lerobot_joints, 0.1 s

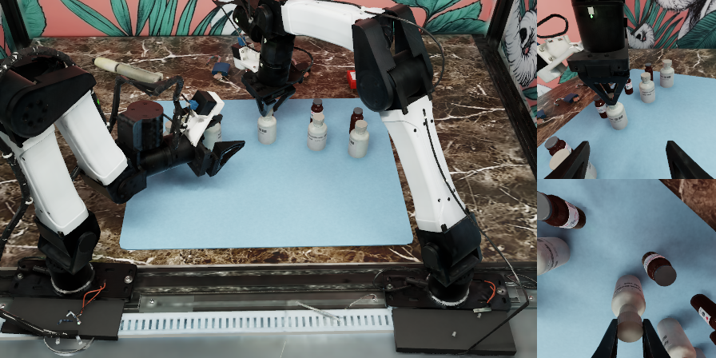R joints 39 127 112 -66 1 1, 364 -3 87, 13 10 -99, 62 -79 0, 22. L joints -34 87 9 67 13 14, 262 70 112, 64 -75 -18, -77 -61 -18, 69. Camera -576 -33 862, 69 2 -72, 3 -100 0
{"right_j1.pos": 38.9, "right_j2.pos": 126.7, "right_j3.pos": 112.1, "right_j4.pos": -65.5, "right_j5.pos": 1.0, "right_j6.pos": 0.9, "right_grip.pos": 24, "left_j1.pos": -33.9, "left_j2.pos": 86.9, "left_j3.pos": 9.0, "left_j4.pos": 67.5, "left_j5.pos": 13.4, "left_j6.pos": 13.5, "left_grip.pos": 75}

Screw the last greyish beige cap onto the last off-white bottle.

{"right_j1.pos": 41.0, "right_j2.pos": 131.1, "right_j3.pos": 114.2, "right_j4.pos": -69.3, "right_j5.pos": 5.6, "right_j6.pos": 30.7, "right_grip.pos": 0, "left_j1.pos": -33.9, "left_j2.pos": 86.9, "left_j3.pos": 9.0, "left_j4.pos": 67.5, "left_j5.pos": 13.4, "left_j6.pos": 13.5, "left_grip.pos": 76}
